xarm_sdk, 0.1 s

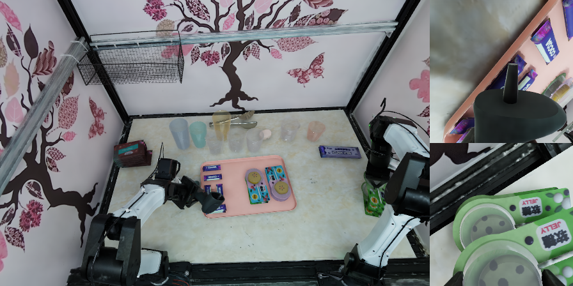R 307 -468 103, -21 -30 -93, -87 50 4, 64. L 261 187 66, 27 -56 -78, 69 -45 57, 33. Camera -120 76 886, 60 5 -79, 2 -100 -5
right.set_servo_cartesian([306.5, -467.7, 102.7, 177.5, -21.3, -118.9])
right.set_gripper_position(598)
left.set_servo_cartesian([260.7, 187.5, 65.6, 144.0, 15.1, 45.8])
left.set_gripper_position(310)

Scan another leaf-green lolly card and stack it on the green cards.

right.set_servo_cartesian([299.4, -477.3, 109.3, 176.4, -24.9, -118.1])
right.set_gripper_position(503)
left.set_servo_cartesian([260.6, 187.3, 65.8, 143.9, 15.2, 45.6])
left.set_gripper_position(0)
